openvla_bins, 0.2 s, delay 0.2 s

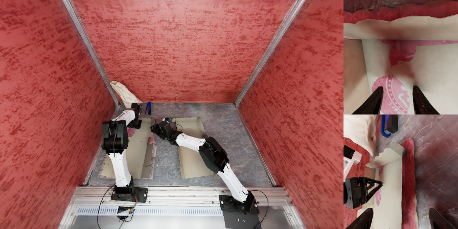R -125 119 872, -64 -9 76, 62 53 58, 75. L -304 102 915, -29 47 84, 95 21 21, 40. Camera 800, 1 -63 -77

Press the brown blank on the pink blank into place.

127 128 128 129 128 128 221 128 128 129 128 128 128 136
